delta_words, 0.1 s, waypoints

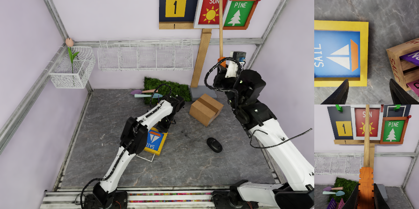R 263 394 521, -4 -1 100, 100 2 4, 21. L 30 809 494, -20 97 11, 35 -3 94, 69. Camera 877, 0 77 63, 100 0 0

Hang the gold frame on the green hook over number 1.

R right 1 near 1 tipaway 0 close 21 L left 3 down 2 near 5 tipnear 1 tipleft 1 open 2
